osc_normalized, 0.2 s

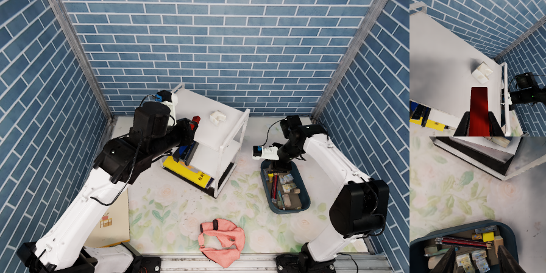R 331 -207 161, 12 32 -94, 99 -9 10, 49. L 302 92 423, 74 -52 -42, -26 -80 54, 20. Camera -125 63 893, 64 -2 -77, -1 -100 1

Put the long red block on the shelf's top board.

[0.194, -0.101, -0.192, -0.166, 0.021, 0.047, -0.04, 0.237, 0.090, -0.010, 0.321, -0.090, 0.021, 0.88]
